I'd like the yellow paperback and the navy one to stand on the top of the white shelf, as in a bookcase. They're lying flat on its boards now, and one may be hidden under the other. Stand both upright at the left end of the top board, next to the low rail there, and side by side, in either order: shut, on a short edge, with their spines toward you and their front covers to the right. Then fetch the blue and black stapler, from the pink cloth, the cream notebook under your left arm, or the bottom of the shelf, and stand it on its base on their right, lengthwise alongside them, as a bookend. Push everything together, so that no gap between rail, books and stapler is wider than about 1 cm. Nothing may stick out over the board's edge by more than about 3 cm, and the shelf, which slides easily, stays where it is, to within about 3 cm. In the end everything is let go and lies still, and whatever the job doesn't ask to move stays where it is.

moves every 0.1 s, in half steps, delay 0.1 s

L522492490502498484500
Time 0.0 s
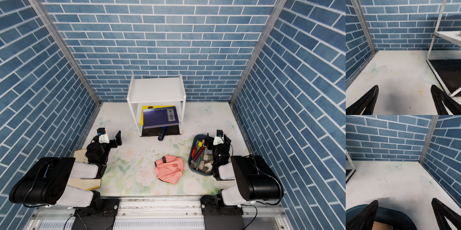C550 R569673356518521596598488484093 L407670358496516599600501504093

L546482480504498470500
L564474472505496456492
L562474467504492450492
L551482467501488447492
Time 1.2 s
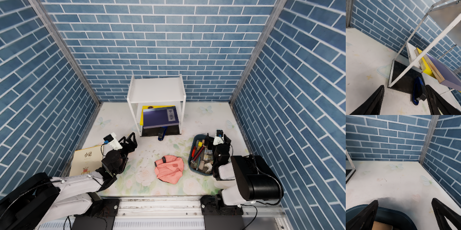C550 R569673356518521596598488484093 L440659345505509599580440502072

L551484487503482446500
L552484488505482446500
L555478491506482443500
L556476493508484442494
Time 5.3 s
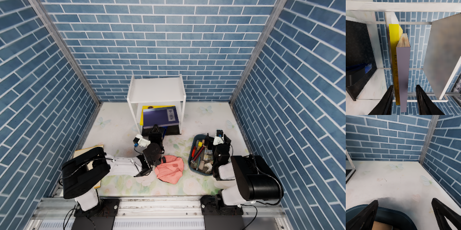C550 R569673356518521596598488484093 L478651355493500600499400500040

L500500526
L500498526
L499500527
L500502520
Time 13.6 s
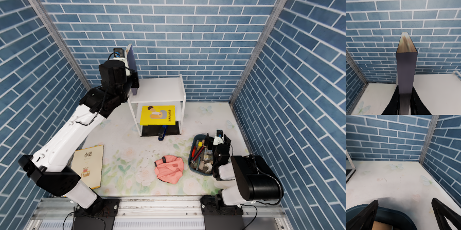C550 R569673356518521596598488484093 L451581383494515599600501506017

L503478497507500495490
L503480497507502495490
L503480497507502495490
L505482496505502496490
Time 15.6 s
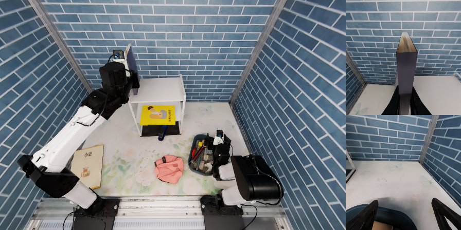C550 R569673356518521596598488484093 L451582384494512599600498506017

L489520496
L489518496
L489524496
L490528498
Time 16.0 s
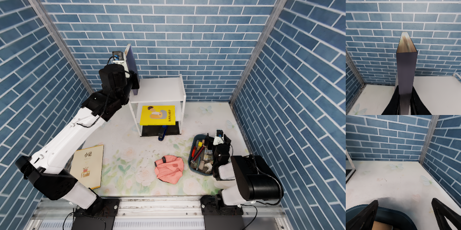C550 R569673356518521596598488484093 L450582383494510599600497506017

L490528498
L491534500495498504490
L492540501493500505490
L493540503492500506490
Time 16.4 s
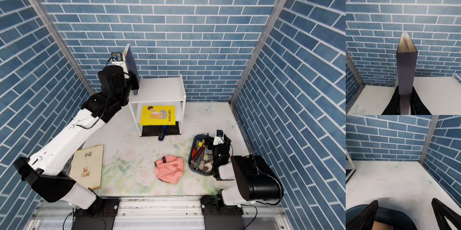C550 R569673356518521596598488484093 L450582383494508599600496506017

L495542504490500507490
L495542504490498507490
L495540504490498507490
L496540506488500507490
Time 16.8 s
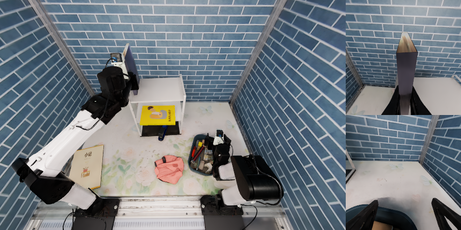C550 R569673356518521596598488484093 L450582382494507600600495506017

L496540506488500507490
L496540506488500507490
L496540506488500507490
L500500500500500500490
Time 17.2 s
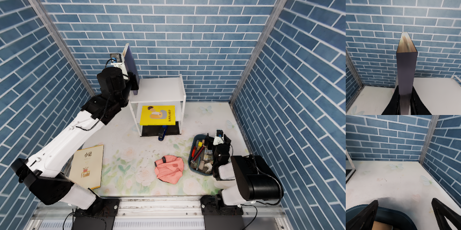C550 R569673356518521596598488484093 L450582382495506600600494506017

L500500500
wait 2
L503502503497500503490
L504502505495500504490
L506502508492500506490
L507502510491500508490
L507504510491500508490
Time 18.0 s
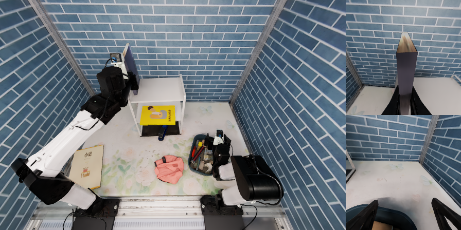C550 R569673356518521596598488484093 L450582383495507600600495505017

L507504510491498508490
L506504508492498508490
L505504507494498507490
L503504503496498506490
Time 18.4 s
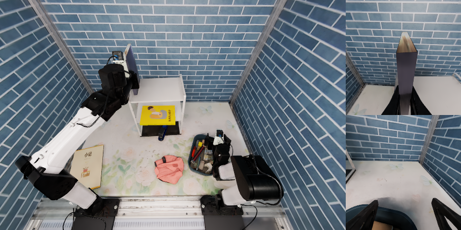C550 R569673356518521596598488484093 L450582384495511599600497506017

L503502503496498506490
L503502503496498506490
L503504503496498506490
L501504502
L501504502
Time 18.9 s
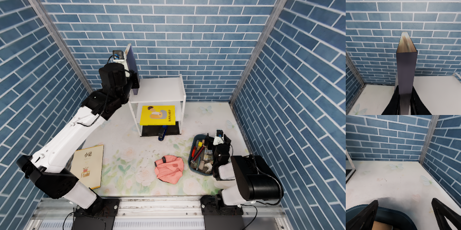C550 R569673356518521596598488484093 L451582384495511599600498506017

L500504500
L500504500
L498504501
L498504501
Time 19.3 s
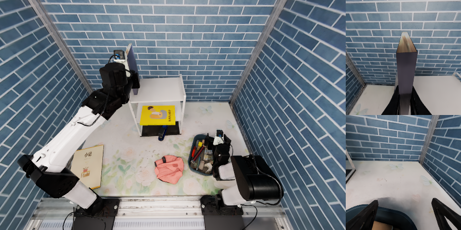C550 R569673356518521596598488484093 L451582384494512599600499506017

L497504499
L497504499
L497504499
L497504499
L497504499
L497504499
L497504499
L498504501
L497504499
L498504501
L497504499
L498504501
L498504501
L498504501500500500518
L498504501500500500518
L498504501500500500516
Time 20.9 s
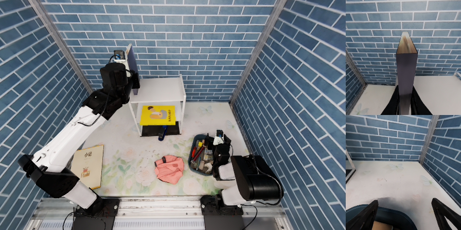C550 R569673356518521596598488484093 L450583384492513599600501508026

L507486501504506494500
L509478500508508492500
L511478500508508492500
L509478500508508492500
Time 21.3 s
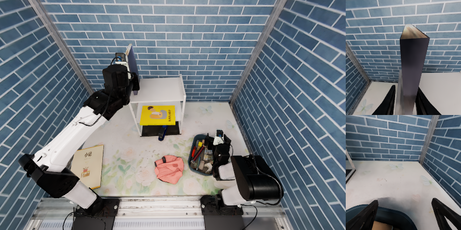C550 R569673356518521596598488484093 L449585384490515598600503509034

L509478500508506492500
L506480499506504493500
L504484498505502496500
L501488497
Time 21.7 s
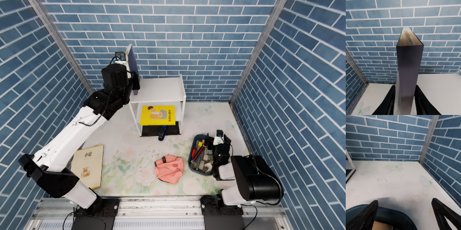C550 R569673356518521596598488484093 L450584384493513599600501507034

L499492498
L499496498
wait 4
L496500482500498500500
L494500466500496500500
L497500443
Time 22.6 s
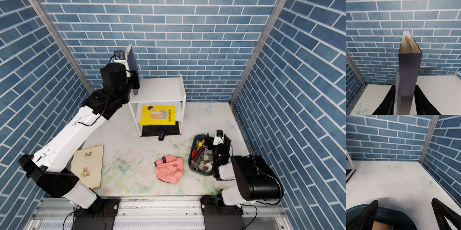C550 R569673356518521596598488484093 L450583384493512599600500507034

L497498423501496497500
L507500416504496485500
L509506420509494474500
L515534435507494462500
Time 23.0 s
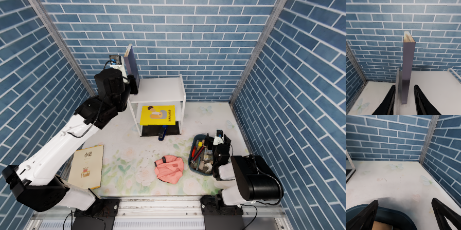C550 R569673356518521596598488484093 L451582373495511599600495506034

L520560446508494453500
L512550468506494463500
L513552470505492461505
L515548465507492456505
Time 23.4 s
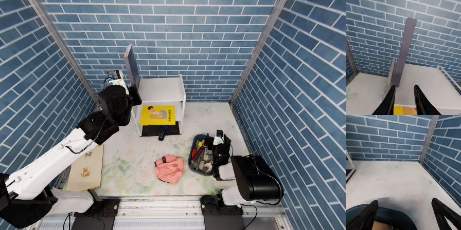C550 R569673356518521596598488484093 L455589365496510599597477506035

L513544464506494465500
L514550461507496460500
L513552459507494456500
L511546465506496463500
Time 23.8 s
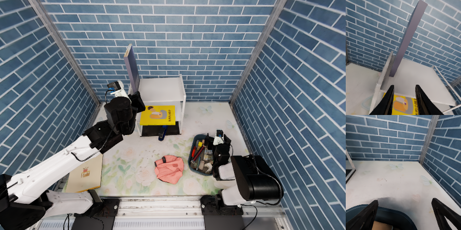C550 R569673356518521596598488484093 L458597360497508600591460507038

L515552465507496460505
L516556462507494456505
L513550466505496465500
L516552467505496461500
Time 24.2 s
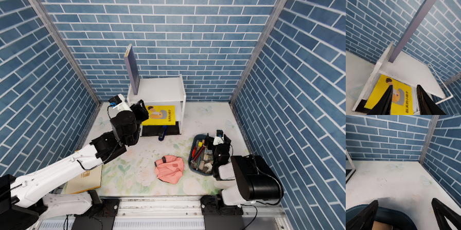C550 R569673356518521596598488484093 L462606355498507600582443505043

L513556466506494454500
L519574463507496447500
L524580465507498445500
L522576475508496442506
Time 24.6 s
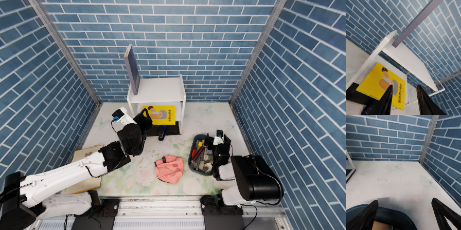C550 R569673356518521596598488484093 L466616350500505600567426504043

L524578481507496440506
L527586486505496441505
L523588488506496443500
L524586490505496441500
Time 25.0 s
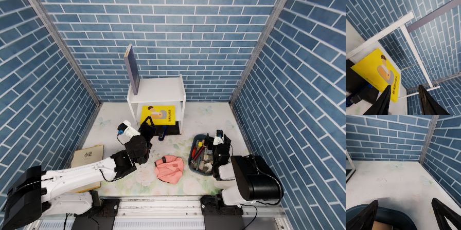C550 R569673356518521596598488484093 L471627347501502600544410501050

L521584489507496440500
L521582489506498443500
L517578488506498447500
L510558489505498456500
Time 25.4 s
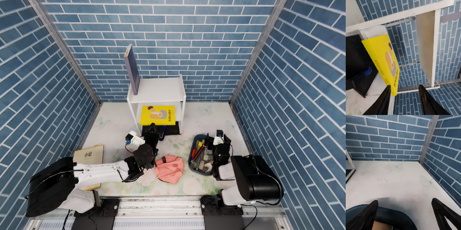C550 R569673356518521596598488484093 L475640347501500600518402500050

L506548489502498471505
L503544488501498482505
L502548488497498493500
L502552488
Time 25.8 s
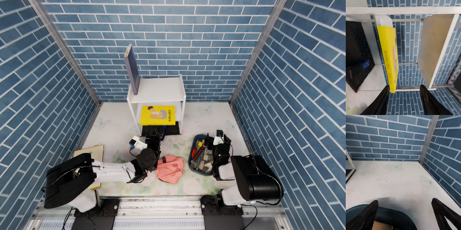C550 R569673356518521596598488484093 L478645347500497600500400497054

L502550488494500502500
L502548488495500504500
L502548488494500507500
L500548489494500507500
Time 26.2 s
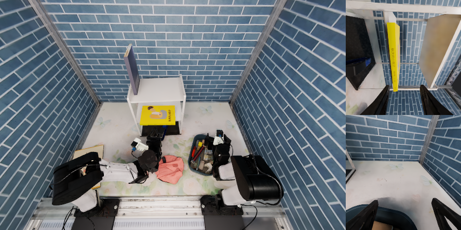C550 R569673356518521596598488484093 L479649346500497600496400497054

L500548489492500508500
L498544490493500509500
L498538490494500511500
L498534490494500511500
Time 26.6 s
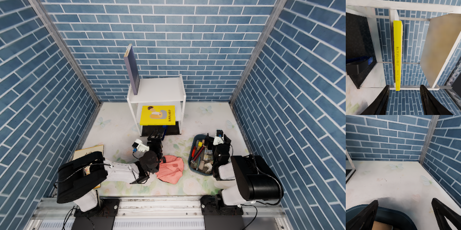C550 R569673356518521596598488484093 L479651346500497600495400497054

L495534489494500511500
L495534489494500511500
L495534489495500513500
L497528493496500511500
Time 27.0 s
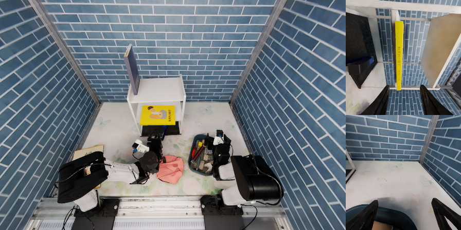C550 R569673356518521596598488484093 L479652346500498600496400498054

L498516496497498508500
L499504498
hold
hold
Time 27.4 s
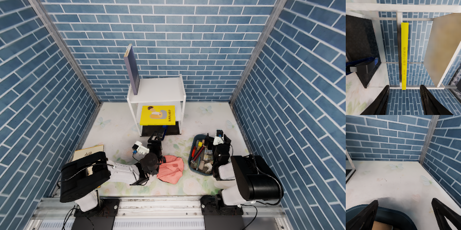C550 R569673356518521596598488484093 L479655345500499600498400499054

hold
hold
hold
hold
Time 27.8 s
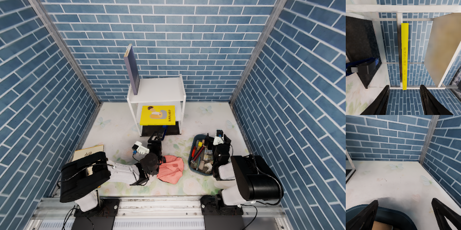C550 R569673356518521596598488484093 L479655345500500600500400500054

hold
hold
hold
L500496530501502497490
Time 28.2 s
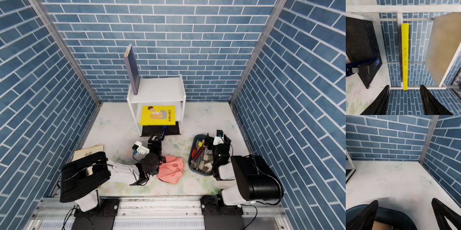C550 R569673356518521596598488484093 L479656345500500600501400500054

L498494560501502497490
L498494581501502497495
L499500572
L508504558498508501495
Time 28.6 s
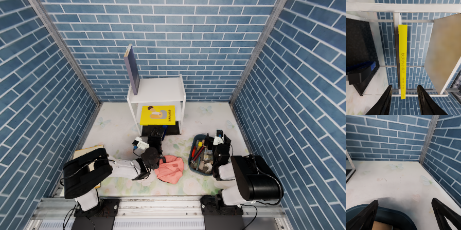C550 R569673356518521596598488484093 L477654353497499600499400499045

L510506548499508503495
L510504548498508501500
L506504543
L505504537
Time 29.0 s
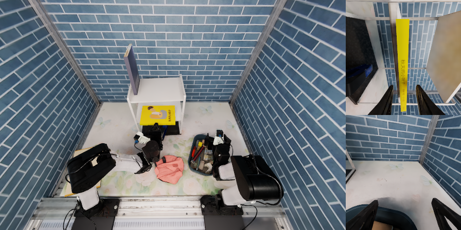C550 R569673356518521596598488484093 L478654360498500600500400500041

L505504531
L505504526
L502504525
L503502527
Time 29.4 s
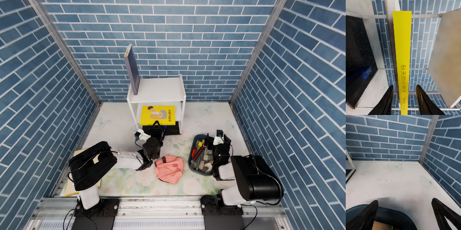C550 R569673356518521596598488484093 L478655364500500600500400500041

L501502528
L501502522
L500502515501502497495
L500502511501502497495
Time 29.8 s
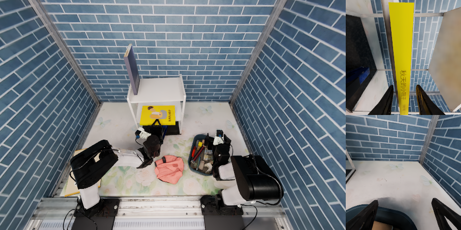C550 R569673356518521596598488484093 L479655366500500600500400500040

L500502511
L500500509
L500498509
L500496509
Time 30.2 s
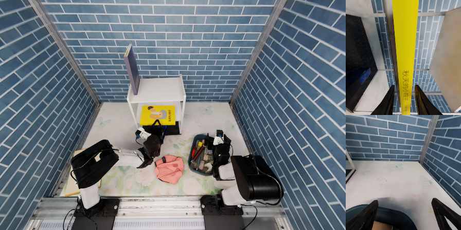C550 R569673356518521596598488484093 L479655367500501600501400501036

L501496506501502497464
L501496502501500497464
L500498500501500497485
L499500498500500500485
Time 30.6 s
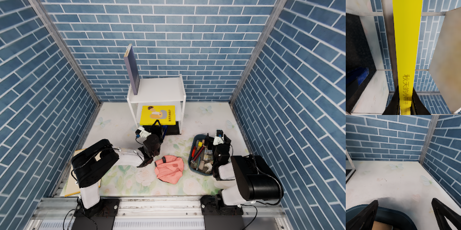C550 R569673356518521596598488484093 L479655368501500600500400500016

L499500498500500500485
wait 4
L498494496497500503490
L499486492496498506490
L498468470499494507490
L496450450501492506490
L496452425500492511490
L497454408502492510490
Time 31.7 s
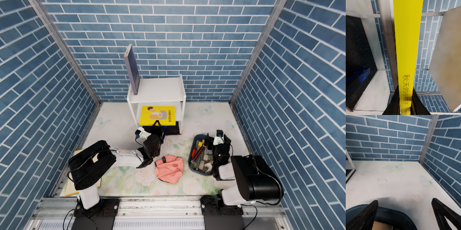C550 R569673356518521596598488484093 L479654365500502600502400502015

L495460417503492507490
L493462418505492507490
L488462416505490507490
L488462422504490505490
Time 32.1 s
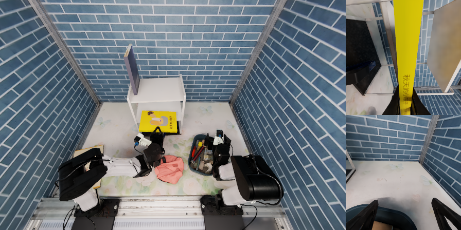C550 R569673356518521596598488484093 L481652352500503600508400503015

L493464418503494512490
L495464417501494517490
L489468430502494514490
L492454440500496526490
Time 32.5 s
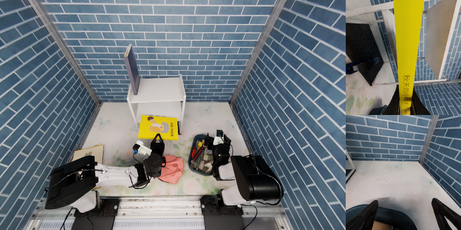C550 R569673356518521596598488484093 L483650339501503600516401503015

L492442451501496537490
L487408466501496543490
L486378478501494543490
L489358490503494542490
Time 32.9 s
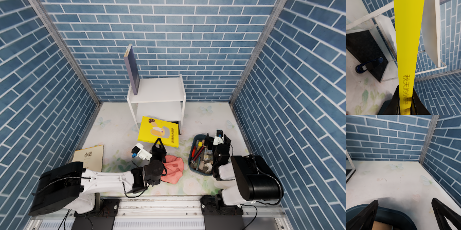C550 R569673356518521596598488484093 L484645332503505600536407504015

L485356491503492547490
L483366490503492551490
L481372491501492556490
L480370489501494556490
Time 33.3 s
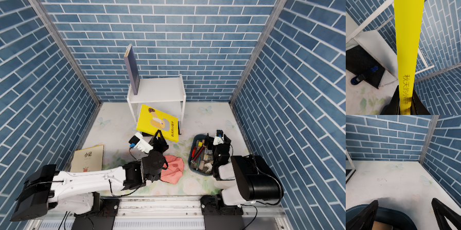C550 R569673356518521596598488484093 L485627332502505600555417503015

L477364488502494554490
L473362488501492552490
L470362487501492552490
L468362488501492552490
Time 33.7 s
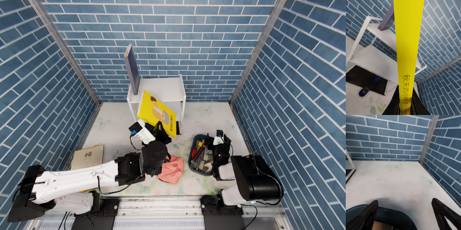C550 R569673356518521596598488484093 L486610333501506600575434503015

L471370489502492554490
L479382496502494554490
L487392506503498551490
L485410526503500547490
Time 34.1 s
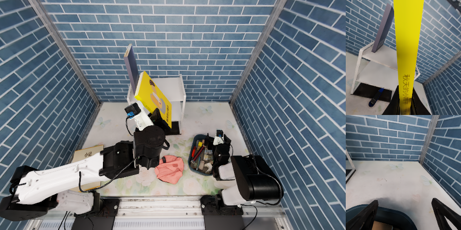C550 R569673356518521596598488484093 L485590333500505600588452503016

L482418543502502540490
L472438567504500533490
L473452577504502529490
L478464564505504522490
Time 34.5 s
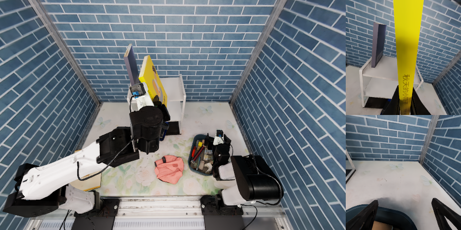C550 R569673356518521596598488484093 L483581341499506600596472503016

L480466565505504517490
L480462565507504512490
L474456570508502508490
L469452574509502507490
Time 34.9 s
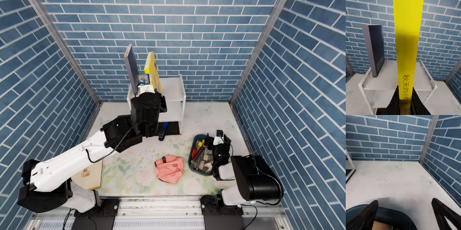C550 R569673356518521596598488484093 L481584354498509600599489503016

L471448574511502506490
L474448570512502508490
L472446571515502504490
L472444571516500502490
